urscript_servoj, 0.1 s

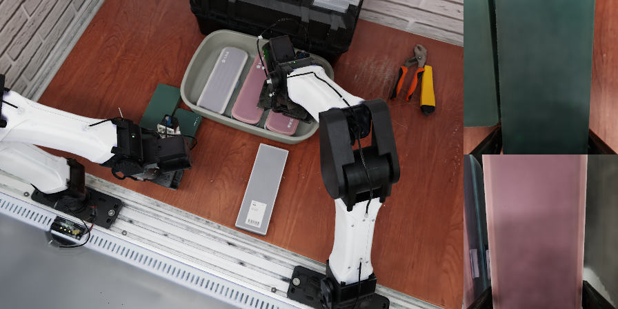R joints 35 118 84 -41 12 34, 386 -77 41, 32 -3 -95, -1 -100 2, 76. L joints -61 74 29 -36 -18 -59, 139 153 19, 32 2 -95, -1 -100 -2, 74. Camera -142 -123 898, 38 14 -91, 35 -94 0
servoj([0.6089, 2.0617, 1.4724, -0.7144, 0.2090, 0.5859]) # right
rq_move(33) # right
servoj([-1.0572, 1.2960, 0.5061, -0.6268, -0.3092, -1.0340]) # left
rq_move(41) # left

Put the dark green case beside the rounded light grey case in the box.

servoj([0.6078, 2.0646, 1.4470, -0.7033, 0.1887, 0.5905]) # right
rq_move(0) # right
servoj([-1.0553, 1.3153, 0.5007, -0.6019, -0.3091, -1.0319]) # left
rq_move(88) # left
